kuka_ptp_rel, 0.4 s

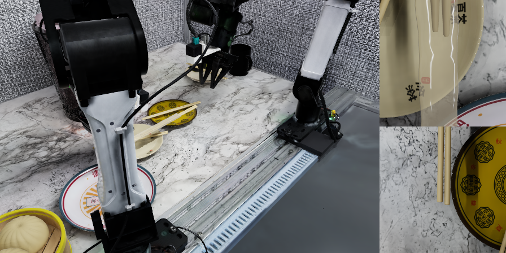R joints 21 83 59 -57 -24 -67, 231 -144 123, 0 42 -91, 100 0 0, 33. L joints -22 88 55 -52 13 67, 233 168 73, 0 -24 -97, -100 1 0, 14. Camera -282 464 516, 57 -60 -57, -72 -69 0

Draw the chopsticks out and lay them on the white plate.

R: GRIP(33.5)
L: PTP_REL {A1 0.01, A2 -0.08, A3 -0.08, A4 -0.07, A5 0.06, A6 0.03}
L: GRIP(8.4)
